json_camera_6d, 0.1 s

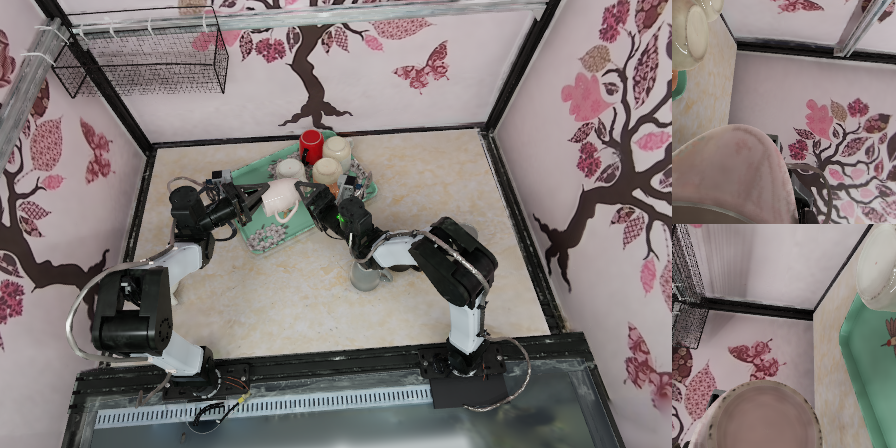R -78 -71 942, -72 -54 43, 19 45 87, 93. L -174 -82 894, 81 -48 33, -1 -58 -82, 9. Camera 956, -2 -49 -87
{"right": {"position": [-0.078, -0.071, 0.942], "rotation": [0.668, -0.712, 0.217, 0.192, 0.446, 0.874], "gripper": 0.093}, "left": {"position": [-0.174, -0.082, 0.894], "rotation": [-0.584, -0.659, 0.474, -0.011, -0.578, -0.816], "gripper": 0.009}}

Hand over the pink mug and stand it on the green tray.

{"right": {"position": [-0.059, -0.078, 0.939], "rotation": [0.586, -0.798, 0.142, 0.349, 0.407, 0.844], "gripper": 0.093}, "left": {"position": [-0.184, -0.089, 0.905], "rotation": [-0.504, -0.806, 0.312, 0.252, -0.483, -0.839], "gripper": 0.000}}
